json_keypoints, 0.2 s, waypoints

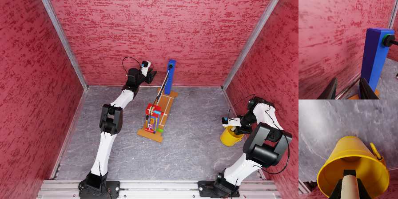R 276 -465 117, -1 1 -100, 97 -26 -2, 18. L 662 27 246, 70 -72 1, -72 -70 1, 35. Camera -127 61 893, 64 -1 -77, 0 -100 1
{"right": {"points": [277.8, -465.4, 236.8, 257.8, -459.9, 117.1, 294.3, -469.5, 116.5]}, "left": {"points": [578.2, 113.3, 245.1, 642.2, 8.2, 246.1, 681.7, 46.7, 245.8]}}

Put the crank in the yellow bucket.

{"right": {"points": [279.3, -463.1, 223.2, 270.9, -461.8, 103.1, 290.2, -467.0, 103.4]}, "left": {"points": [578.2, 113.3, 245.1, 642.1, 8.0, 246.0, 681.8, 46.8, 245.7]}}
